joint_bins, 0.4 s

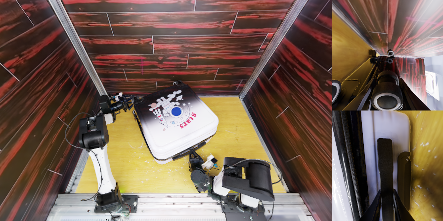R joints 70 109 14 73 61 108, 234 -85 69, 98 12 -18, -18 -4 -98, 24. L joints 14 135 87 43 68 -89, 570 281 159, 57 -82 -4, 7 0 100, 53. Camera -46 58 797, 63 0 -78, 0 -100 -1

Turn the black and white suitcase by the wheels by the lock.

151 144 157 112 149 131 0 110 161 188 107 116 122 36
